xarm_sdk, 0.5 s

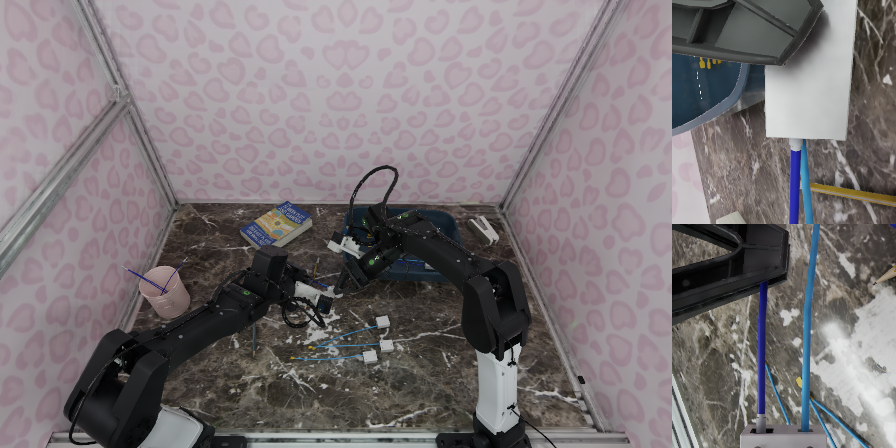R 318 0 146, -25 70 -67, 58 -45 -68, 24. L 347 78 138, 58 -54 -61, -57 26 -78, 5. Camera -133 39 890, 66 -3 -75, -2 -100 3
right.set_servo_cartesian([318.1, 0.4, 146.2, -134.4, -16.9, 35.8])
right.set_gripper_position(228)
left.set_servo_cartesian([347.3, 78.1, 137.7, -128.3, -9.0, -125.8])
left.set_gripper_position(51)

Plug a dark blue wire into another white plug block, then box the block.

right.set_servo_cartesian([328.1, -5.6, 149.0, -135.9, -19.7, 36.8])
right.set_gripper_position(111)
left.set_servo_cartesian([330.2, 87.0, 154.5, -127.4, -11.4, -127.8])
left.set_gripper_position(246)
